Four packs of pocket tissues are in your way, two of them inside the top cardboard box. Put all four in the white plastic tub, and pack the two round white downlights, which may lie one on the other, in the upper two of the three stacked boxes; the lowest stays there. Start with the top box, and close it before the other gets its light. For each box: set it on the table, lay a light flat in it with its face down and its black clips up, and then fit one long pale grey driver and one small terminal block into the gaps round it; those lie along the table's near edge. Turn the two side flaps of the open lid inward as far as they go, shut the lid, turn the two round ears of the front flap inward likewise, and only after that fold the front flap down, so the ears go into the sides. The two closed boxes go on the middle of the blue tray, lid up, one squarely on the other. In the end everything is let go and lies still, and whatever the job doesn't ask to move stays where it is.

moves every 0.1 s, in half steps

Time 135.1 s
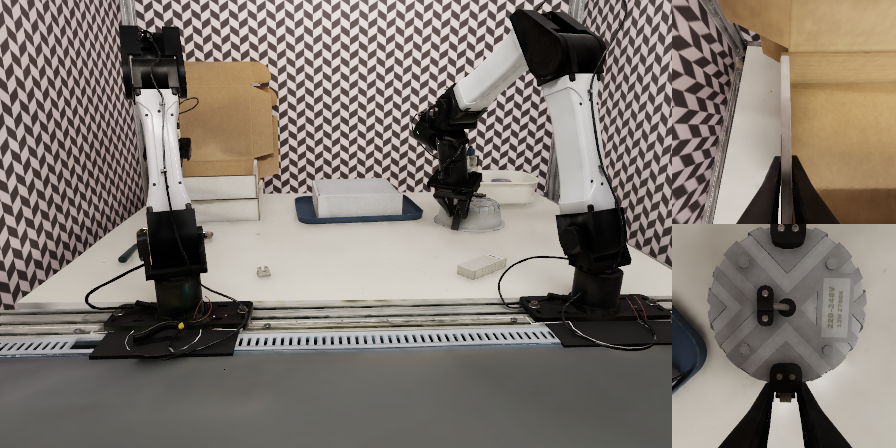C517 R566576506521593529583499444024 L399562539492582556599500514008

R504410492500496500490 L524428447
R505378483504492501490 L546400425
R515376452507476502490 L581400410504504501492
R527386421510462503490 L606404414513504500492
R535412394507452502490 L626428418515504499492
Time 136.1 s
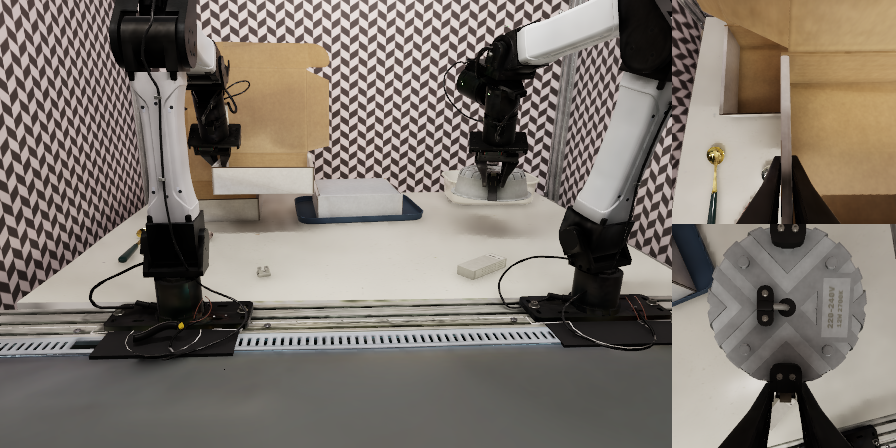C517 R575553479509594534597498477024 L438551506495583555600501508008

R503484484504480501490 L614468437518494496492
R499488496505488502490 L615482436514492497492
R499488503507492502490 L615500436511492496492
R499488503508496504490 L617510436509490497492
R499486504508496504490 L612520438507488495492
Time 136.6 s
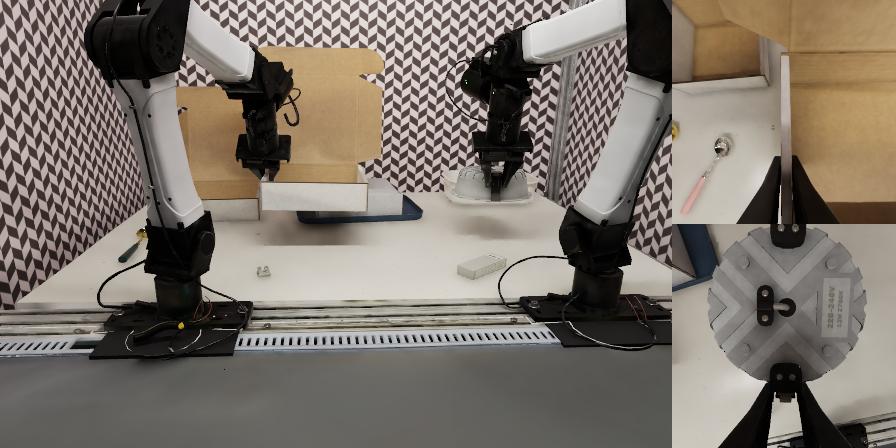C517 R575553477508594533598497483024 L463554492497583555600502502008

R499486504508498504490 L609522443507486495492
R498486505510498503490 L587530457507484495492
R496490506507498502490 L567542468505484496492
R496496508 L541550484505484496492
R496498508 L526546495507484495492
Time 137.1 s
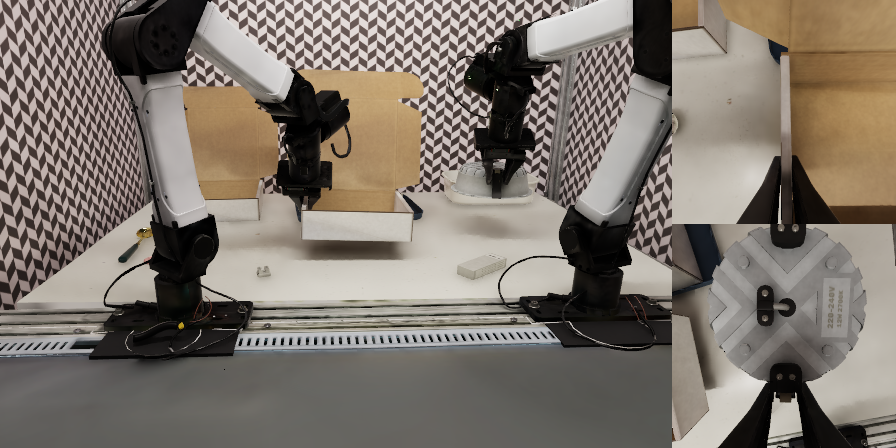C517 R576551477507593535599499484024 L483565480497585553600503501008

R496498508 L517542507511486494492
R498500505 L515542514513490495492
L512532515513494495492
L508520518513494495492
L503508514508496499492
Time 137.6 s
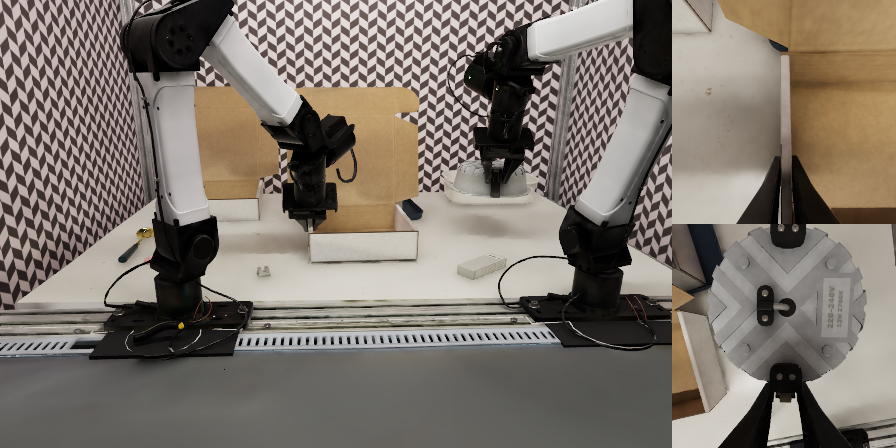C517 R575551477506593536599499484024 L485576480497584555600500506008

L499500509507498502492
L498498505
L496498501
L496496501
L496496501
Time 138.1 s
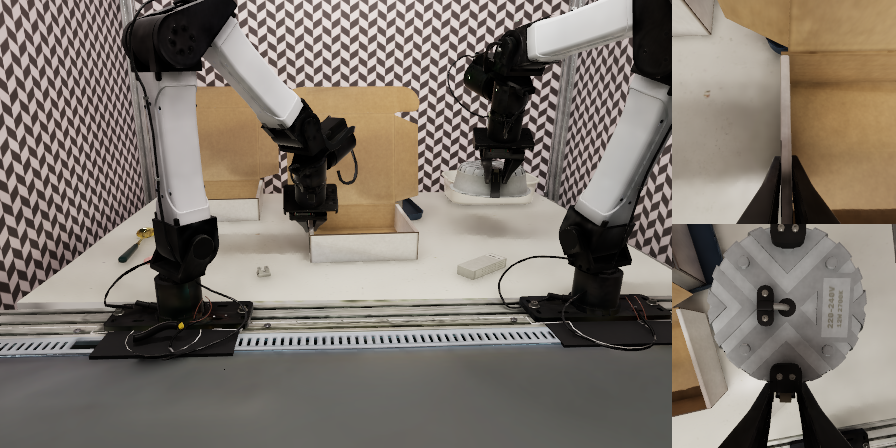C517 R575551477506593536599499484024 L485576481497582556600499507008

L496496501
L496496501
L496498501
L496498501
L496498501
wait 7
R483498483501488502490 L498498501501498502526
R467496465503474501490 L498498501501498502526
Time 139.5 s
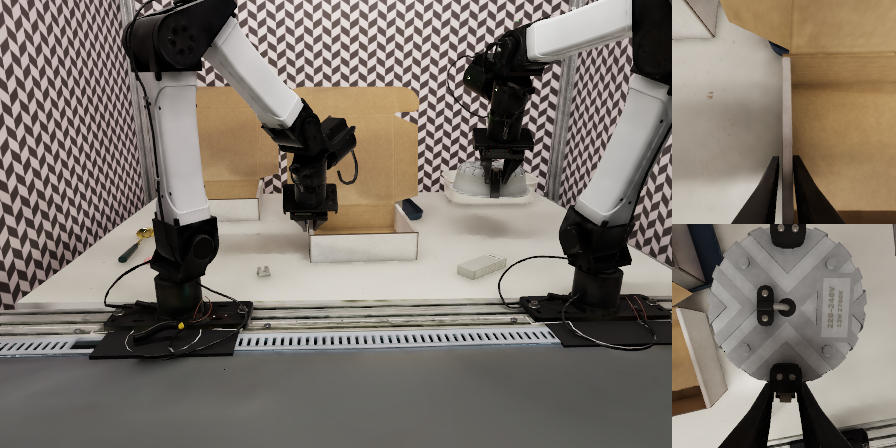C517 R574551477506593536599499486024 L484576481495581558600501508022

R430496444503448501490 L500476489500500500520
R403494430503428501490 L507458476
R380494442501414502490 L499428449489520500523
R369500459498408501490 L491406431484534503523
R363502484498406501490 L472420414474564511513
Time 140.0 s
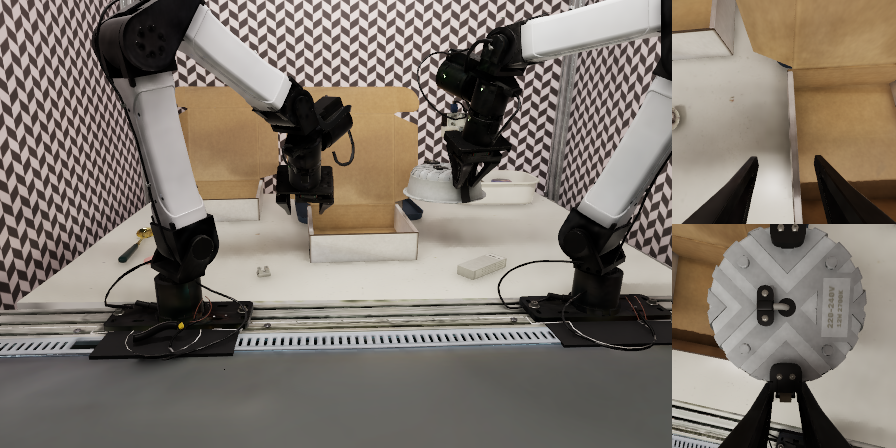C517 R555551466490593535594498534024 L482563476497580560600503501055

R351496505499404503490 L459452400462588520500
R350492521501408508490 L449490391453608529500
R355492521503412509490 L446512388448620533500
R386510519503430509490 L456526380446628534500
R412526516501448510490 L466528374445632530500
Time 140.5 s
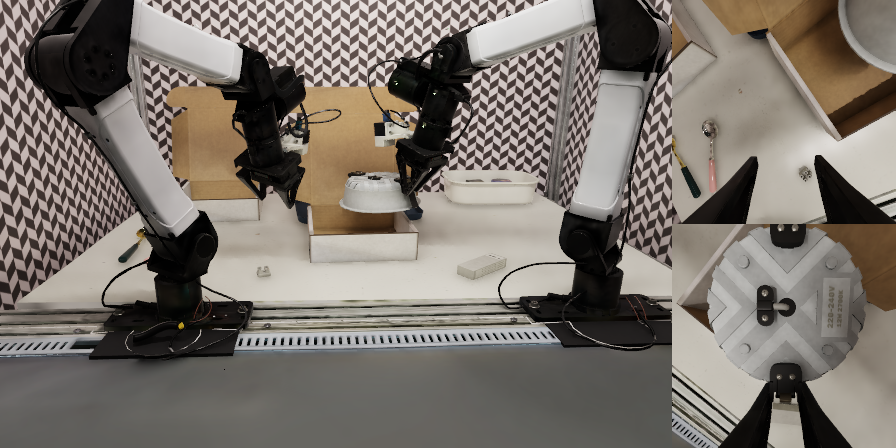C517 R532555471477594524567497574024 L470558462508591540583516446055

R443526512501468510490 L479528380448628522500
R459518510501480510490 L486526388452618515500
R470506506501488510490 L498534410460596508500
R478502499499492509490 L503544425466578501500
R483502495496494508490 L508548444473552497500
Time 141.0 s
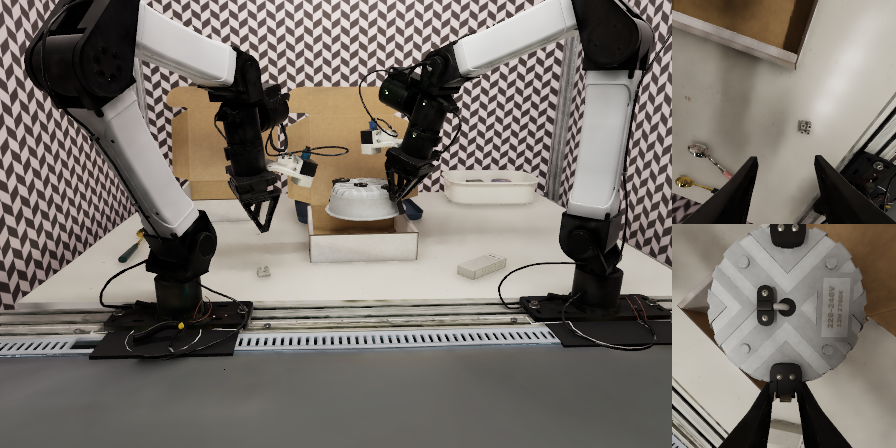C517 R527558473474594524560496580024 L465564449509598515540511409055

R487502492496494508490 L511542458478530493500
R487502492496494506490 L516522473483516489500
R488502491496494506490 L521508482487508486500
R491504493496496506490 L522504484488504485500
R494504494 L521502482488504485500
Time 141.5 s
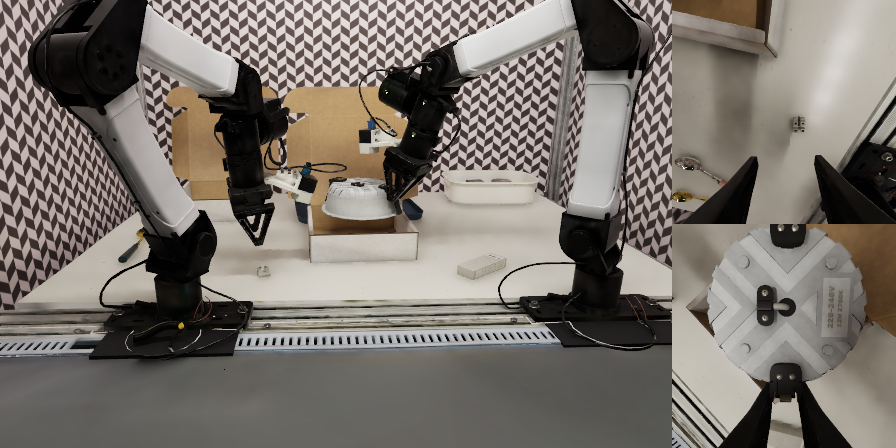C517 R526558472471593522558499581024 L463569446507599509528507404055

R497504497 L519502483487502486500
L519502481487502486500
L517502481487502488500
L516500484490502491500
L512500487493500492500
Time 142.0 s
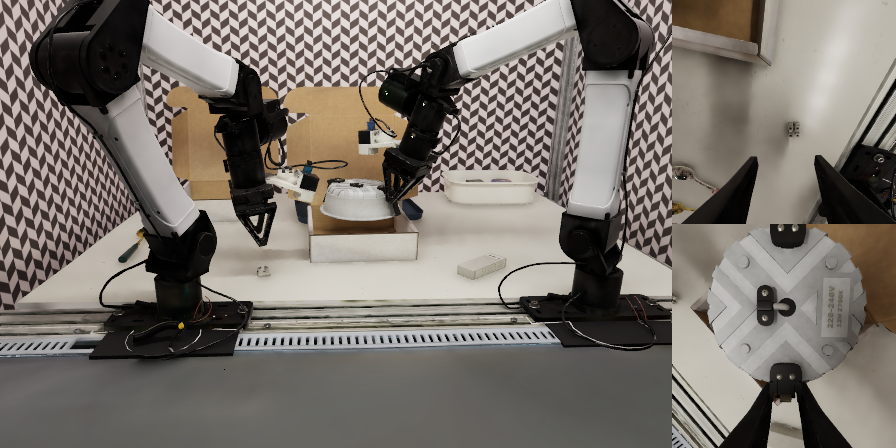C517 R525559472470593521558500582024 L465569445511599507527503404055

L507500491494500496500
L502500493
hold
hold
hold
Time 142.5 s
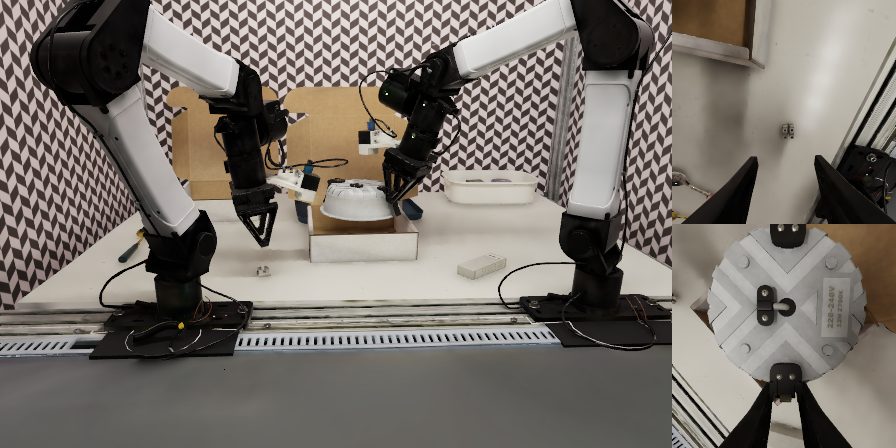C517 R525559472470593521558500582024 L466569444514599504527500404055

hold
hold
R497512499 L502518499503496501500
R492526496 L505538496503490501500
R493538498 L505556496502490499500
R494544500 L508560506506490498500
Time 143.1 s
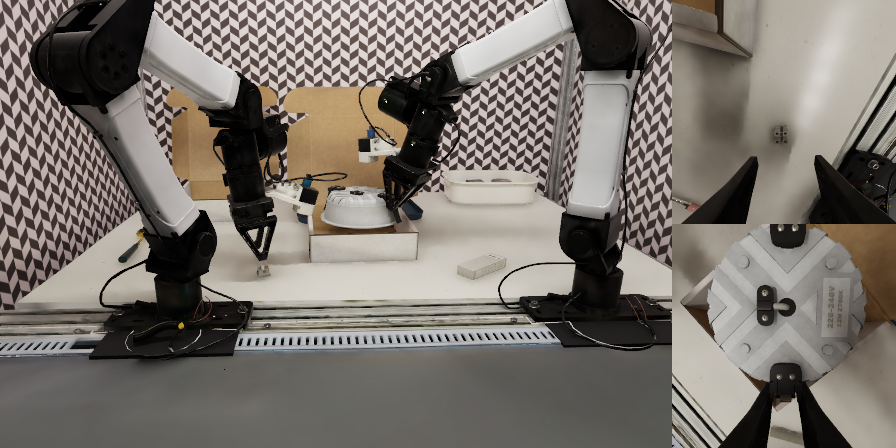C517 R526562471471593520557500582024 L465574441512599501530497405055

R493542505 L510552516508494499500
R490540508 L514544521510496499500
R489534517 L512532521510498499500
R491532522 L509526520510498499500
R491526529 L507516519510500499500
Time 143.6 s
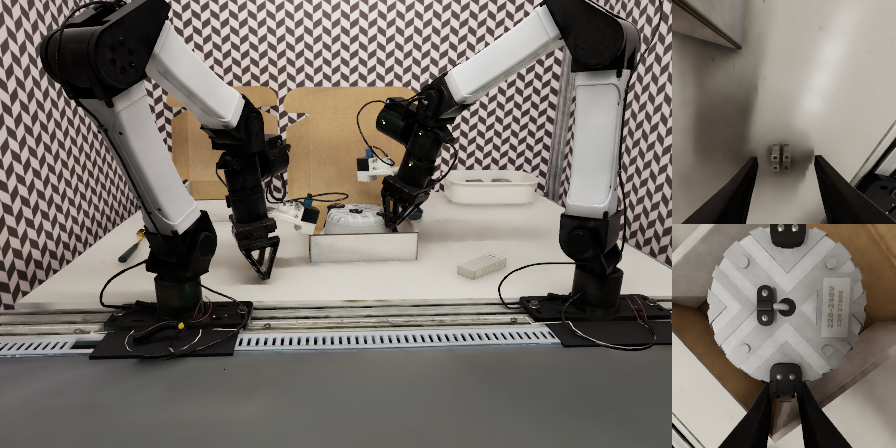C517 R525572472472594520557500582024 L466583441513599502532497405055

R494522532 L505508515508500499500
R495520529 L505502513508500499500
R497518520 L503502509506500500500
R495510510 L503502508
R497506503 L503502508
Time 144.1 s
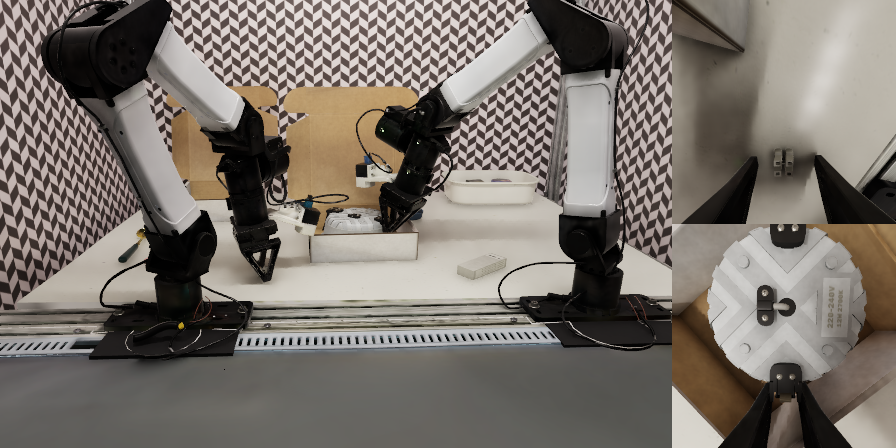C517 R525575476471593521558499582024 L466584442514599503532498405055

R499504503 L500500506
R499504503 L499500504
R499504503
R501504504
R501504502
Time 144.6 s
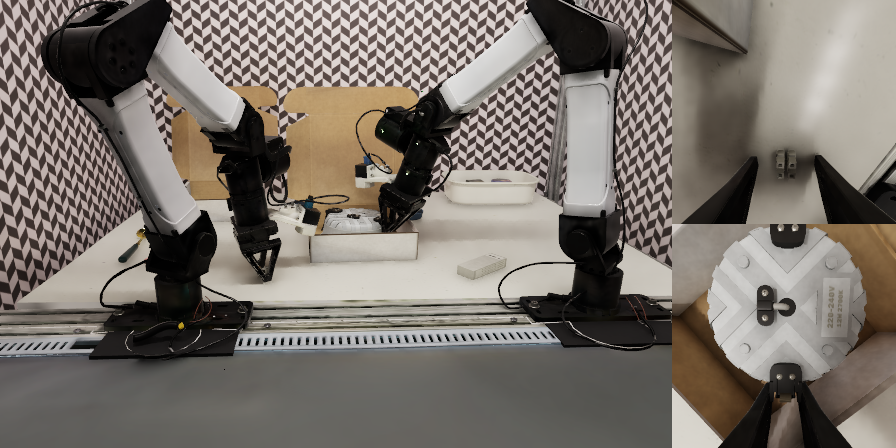C517 R524576476470593521557500582024 L466584443513599504532500405055

hold
hold
hold
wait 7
R503500501499500498514 L500500500500500500460
R503500501499500498511 L500500500500500500460
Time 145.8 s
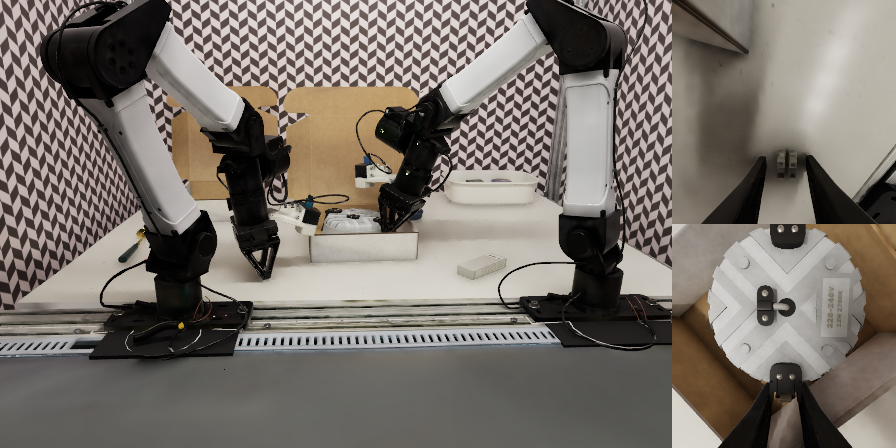C517 R524576476469593521557500582029 L466584443513599505533500405028

R502500499499500498509 L500500500500500500462
R505502496 L500500500500500500482
R505502496 L500500500500500500484
R505502496 L500500500500500500484
R505502496 L500500500500500500484
R505478496
R505454496
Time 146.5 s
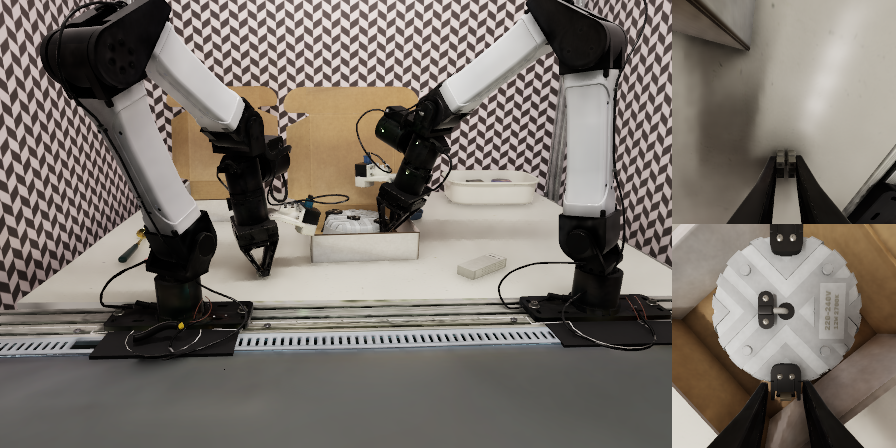C517 R524575476469593521557500582034 L466584443513599505533500405017

R508418493499496498500
R507390489501492502500
R530396464503466503538 L498472501
R552416437503440501538 L496442501
R580454406501410497521 L476400523503486497490
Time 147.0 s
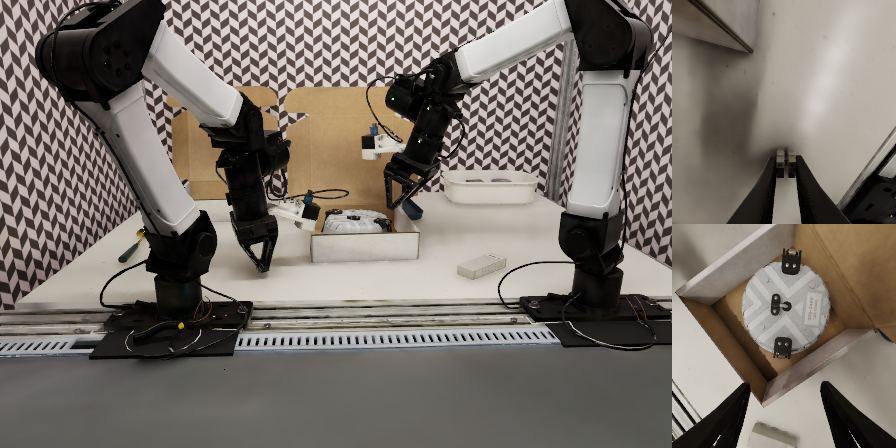C517 R530560474469593519545497589071 L466580444514599506533501406017

R591484384498388494500 L454370544504476492490
R596502369495372493500 L420382562503460490490
R593500366496364495500 L402404564499456485490
R584498371495366498500 L413436554497462484490
R580498372496372499500 L432450547497470484490
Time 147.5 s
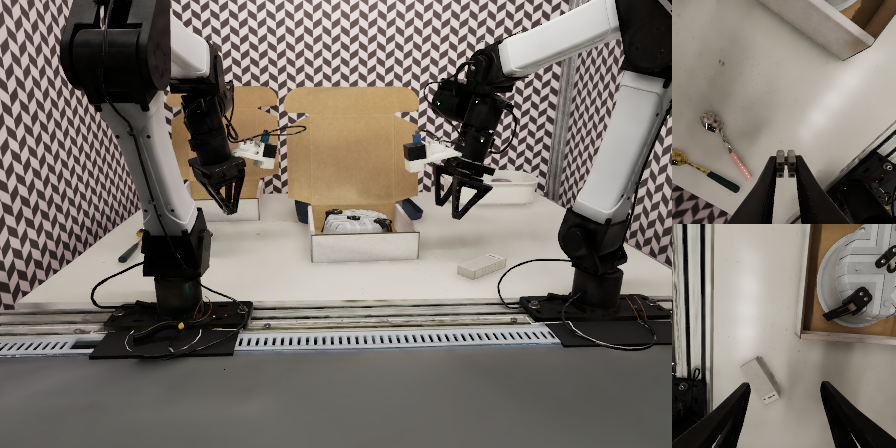C517 R550560455473596496477497597071 L449559459515597518563505422017

R562518393494398502500 L463462534499484485490
R547536411493420505500 L480470526502490487490
R526538440492450507500 L493480515500498489490
R506528464494470508500 L501488508499502492490
R495510480497484510500 L505490507499502492490
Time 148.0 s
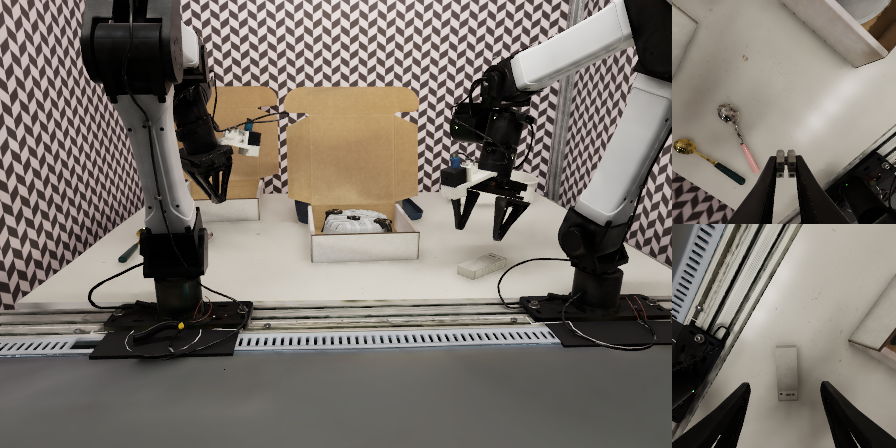C517 R559567444479596483442502581071 L444556462517597518568502426017

R489500487500490511500 L506490506502502493490
R489498487497494510500 L505490507502502493490
R490498484497496510500 L503490508502502495490
R490498484494498508500 L502492506
R492496484494498508500 L503494503
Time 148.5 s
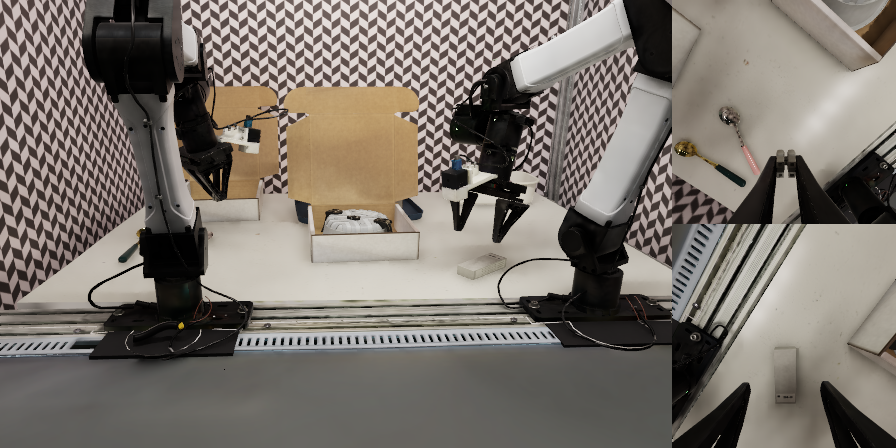C517 R558567444478596483439500580071 L445555463520596519567501426017

R491494486496498508500
R494496489
R497496492
R501498496
hold
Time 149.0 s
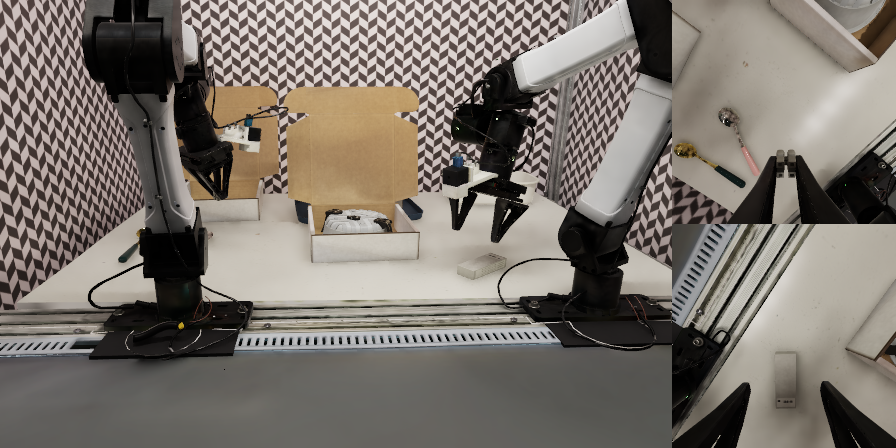C517 R557567443475595482439499579071 L445555463520596519567501426017

hold
hold
R502528499
R501558502
R499578504
R494582513
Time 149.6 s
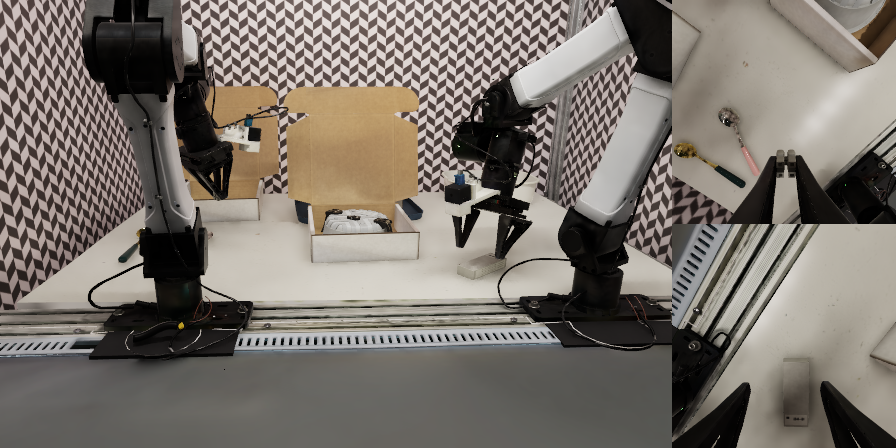C517 R559573440477595479439503579071 L445555463520596519567501426017

R488564521508498504500
R486548526510498505500
R486528526510498505500
R488516521508500504500
R491508516
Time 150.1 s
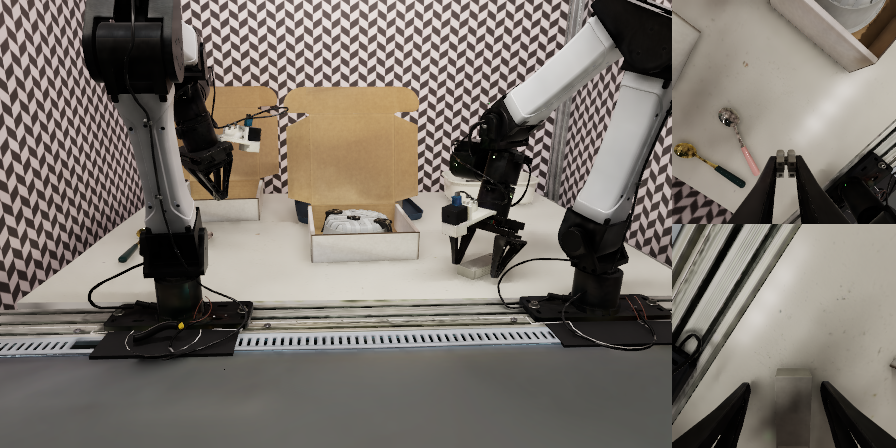C517 R558582442476595480438501579071 L445555463520596519567501426017

R494506513
R496506508
R498506507
R498504507
R499502504
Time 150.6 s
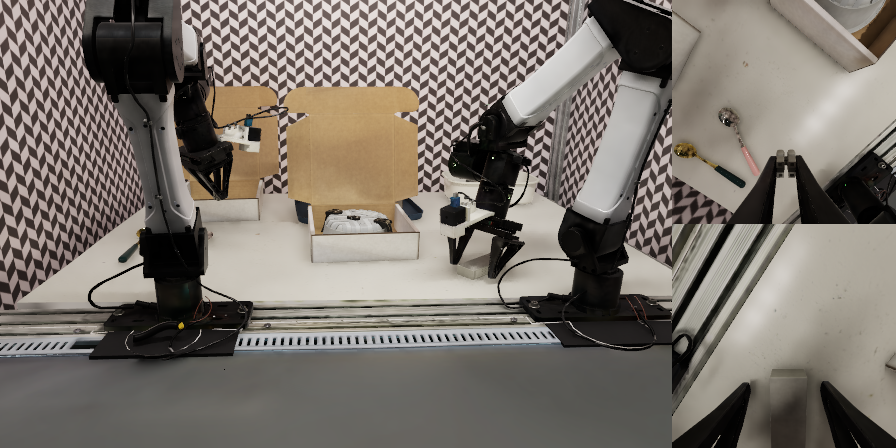C517 R557583442476595481438500579071 L445555463520596519567501426017

hold
hold
hold
R501500502500500500460
R501500502500500500460
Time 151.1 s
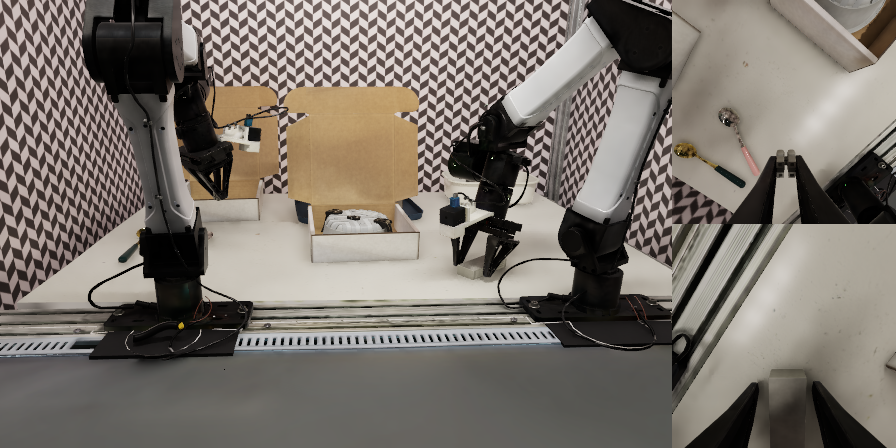C517 R557583443475595481438500579054 L445555463520596519567501426017

R500500500500500500460
R500500500502500499465
R500500500502500499466
R500500500500500500466
R501472502
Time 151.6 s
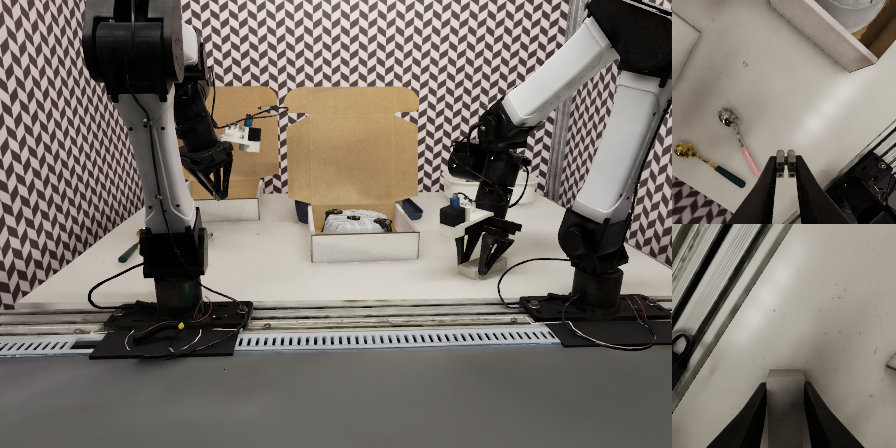C517 R557583443476595481438500579035 L445555463520596519567501426017

R501444502
R475406509501508496490
R450380513501514491490
R410398521498530484490
R385428523493544475490
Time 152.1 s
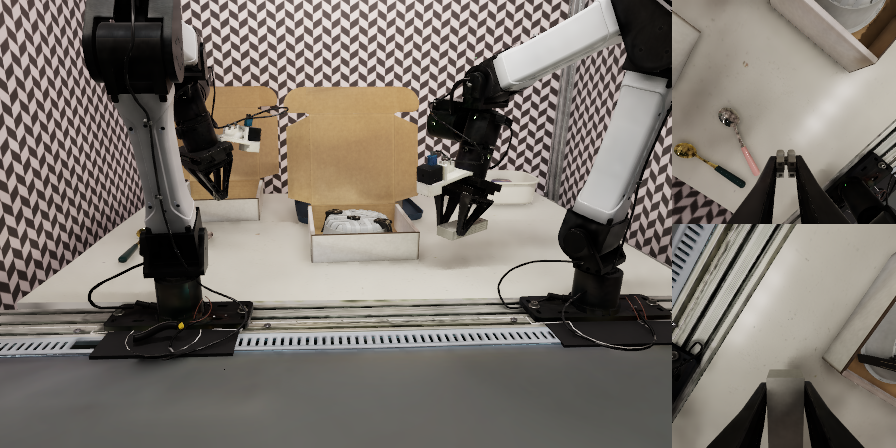C517 R545565447475596486441497581035 L445555463520596519567501426017

R373462532491558469490
R367472544496566470490
R365470556502570476490
R363468563508572480490
R371470562509568484490
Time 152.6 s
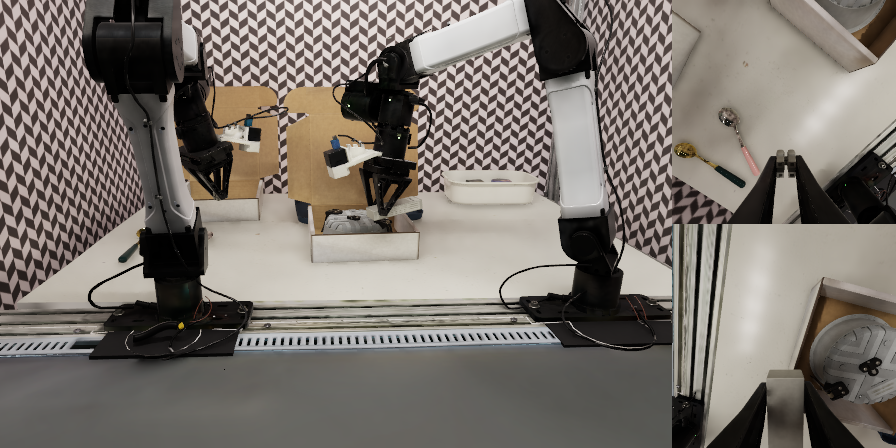C517 R514560457484598491471504595035 L445555463520596519567501426017

R381474561509564484490
R413496549508554487490
R439516538506544487490
R479532518502530487490
R491532512503518490490
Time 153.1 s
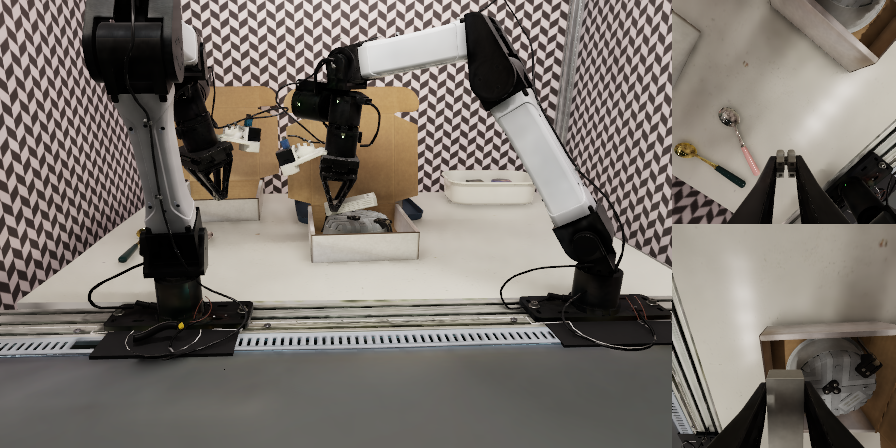C517 R497562466489599498497501600035 L445555463520596519567501426017

R498516507502510495490
R498506505504506499490
R497504503
R497504503
R497504503
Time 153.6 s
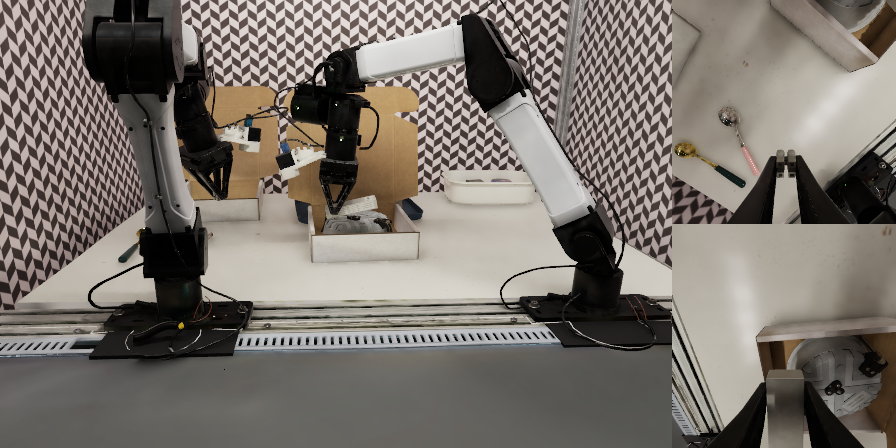C517 R497562466490599498500502600035 L445555463520596519567501426017

R497504503
R497504503
R498504501
R498504501
R498504501
R498504501
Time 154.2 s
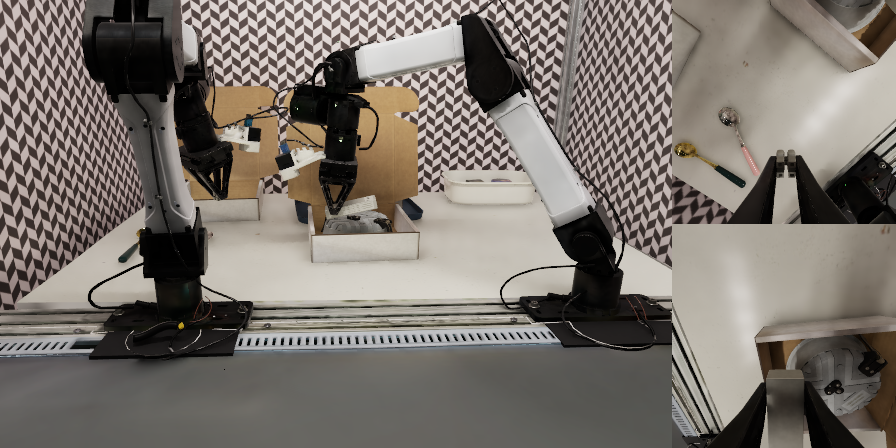C517 R497563466491600499500501600035 L445555463520596519567501426017

hold
hold
hold
hold
R498510501
R497522499
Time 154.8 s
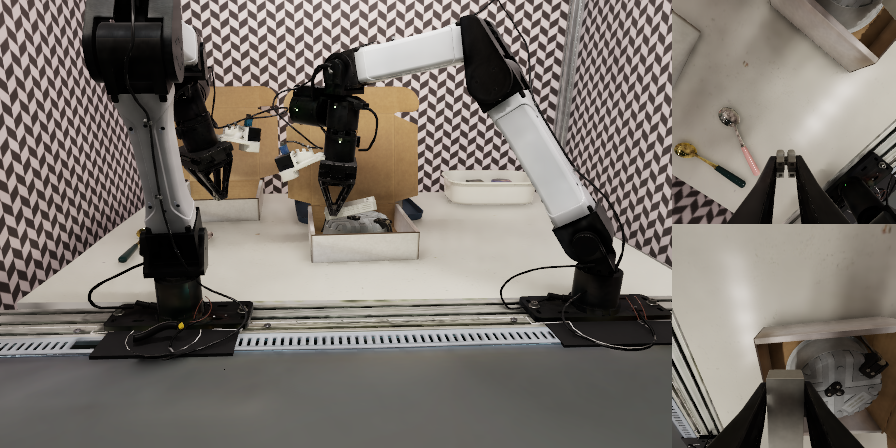C517 R497564466491600499500501600035 L445555463520596519567501426017

R497532499499500503490
R496534499
R492530503498500505490
R489526506497500510490
R491528505495502510490
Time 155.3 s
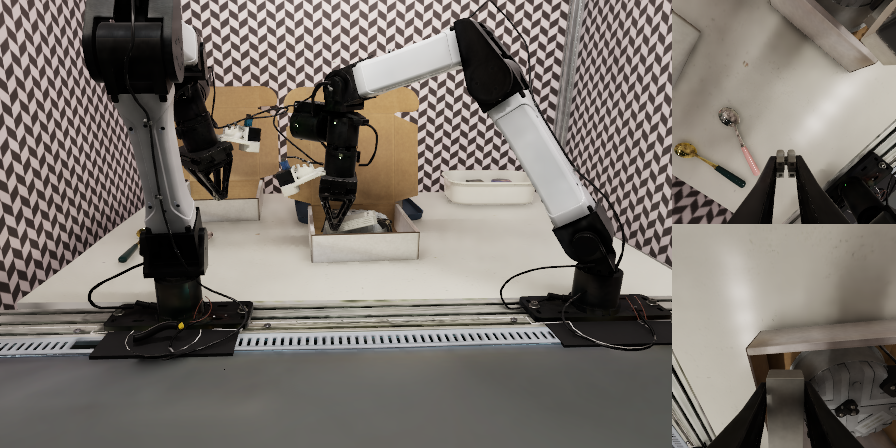C517 R497570466491600499500501600035 L445555463520596519567501426017

R494530502491502512490
R492524503488504515490
R491520505487506517490
R492516507487508517490
R491512503488508519490
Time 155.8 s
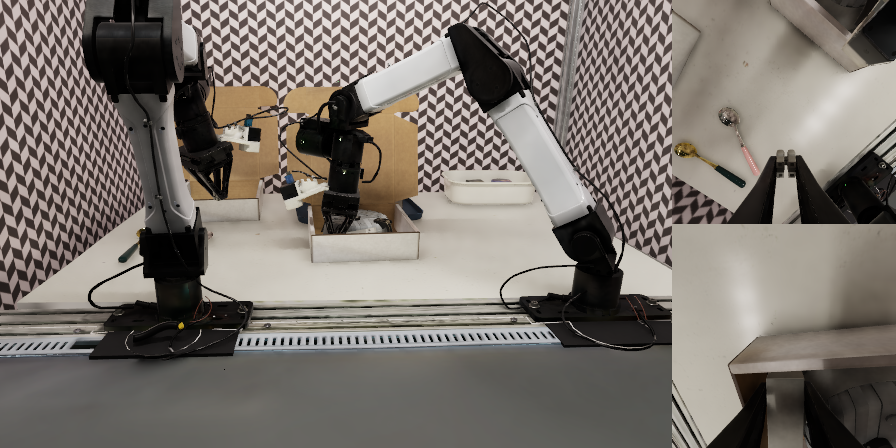C517 R498577465488599494503507600035 L445555463520596519567501426017

R490508501487506517490
R493508498487506517490
R499506498489506512490
R504506499492504507490
R506506500492504503490
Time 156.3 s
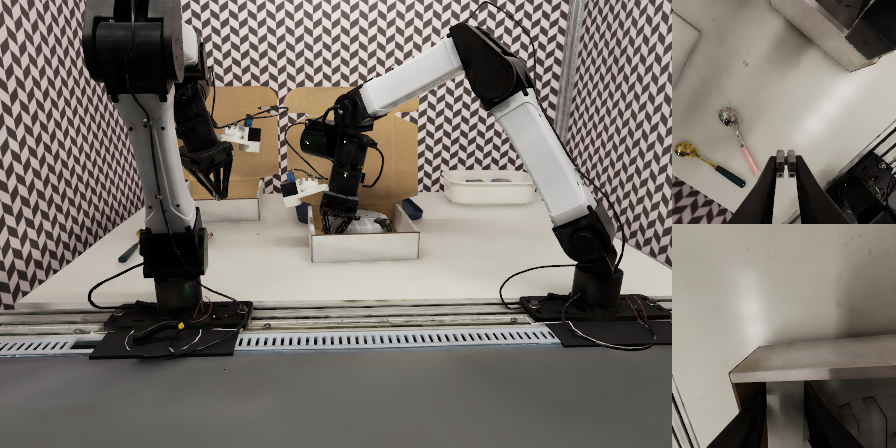C517 R495578465479597490504511599035 L445555463520596519567501426017

R508506499494504500490
R508506499494504500490
R508506499494504500490
R508506499494504500490
R511506500
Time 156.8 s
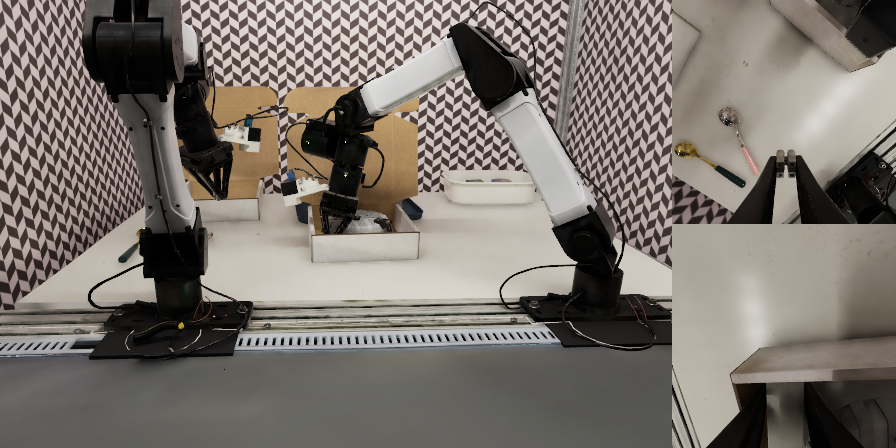C517 R495578465477597489504513599035 L445555463520596519567501426017

R511506500
R513506500
R513506500
R513506502
R513492502499502496514
R513478502499502496507
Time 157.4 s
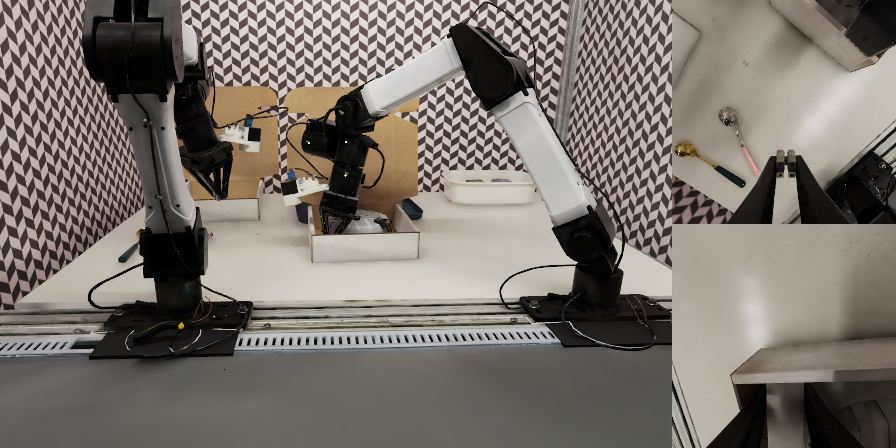C517 R494578465475596488504513599038 L445555463520596519567501426017

R512438504503500497506
R518408502504498494500
R512376504511496496500
R505360509517494500500
R515358505520496503460
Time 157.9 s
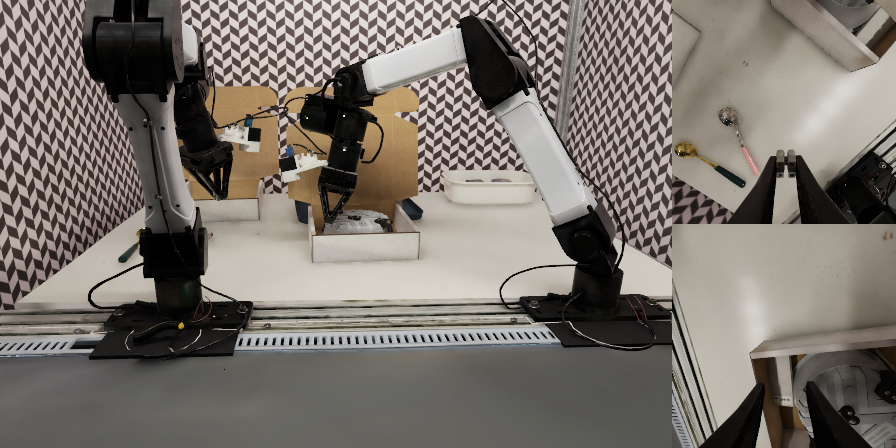C517 R495567467477597490505511599042 L445555463520596519567501426017

R526360502523498505460
R561386506508512516480 L526502502498504501490
R588408516494526525500 L552502503498508501490
R624432527478544540500 L597504504497514503490
R635442542467556550500 L625504507495514504490
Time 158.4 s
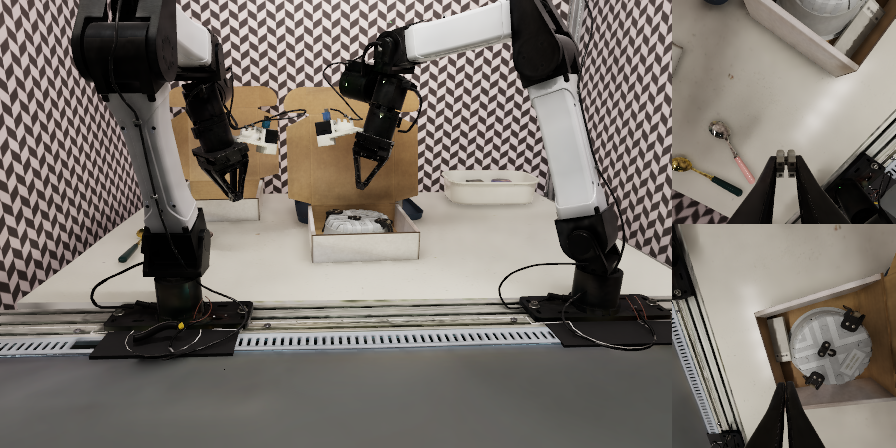C517 R513552470469595491522516596000 L455555462521597515559500419017

R630446544462560560500 L645504515498514505490
R613438543462558566500 L648500522500510506490
R601438553459558570500 L649500526500508506490
R595438564457560570500 L652500527502506506490
R581440586452562568500 L653500525502508506490
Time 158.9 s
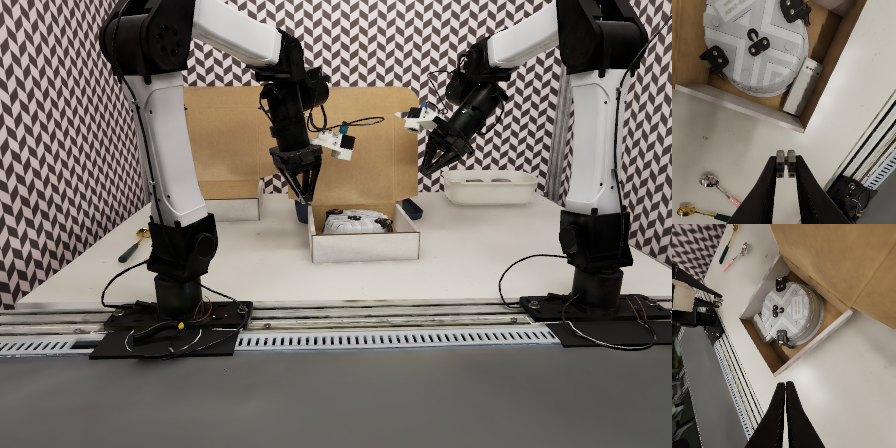C517 R541548482438578491551549571000 L484556463518598508544499410017

R570446598444562564500 L654500522502510506490
R545464611440558559500 L653500520500512506490
R530468621443554554500 L650502515498512507490
R512472606450546545500 L628510508496512508490
R501474595458538538500 L607516503497510510490
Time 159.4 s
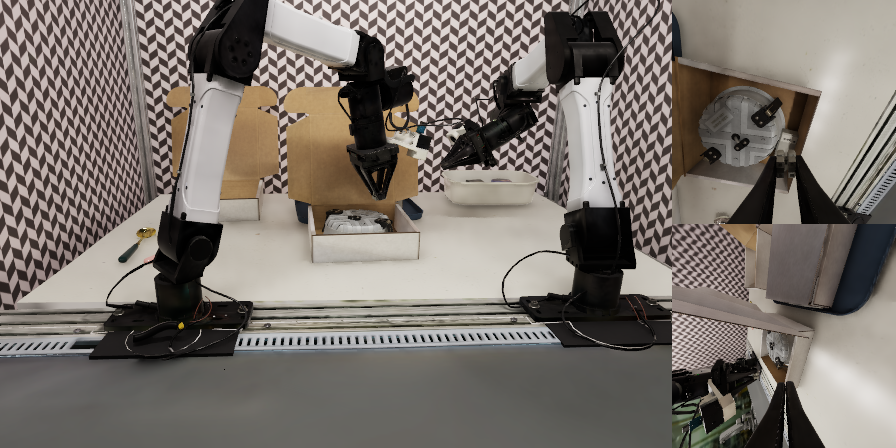C517 R555549507415552500551584518000 L521557468517598506531500405017

R494480568472526529500 L563540499497506510490
R493484553483518523500 L533560497497502510490
R495480535493512515500 L508570497496500508490
R496474525502506512500 L502572499
R496470518507502508500 L504570501
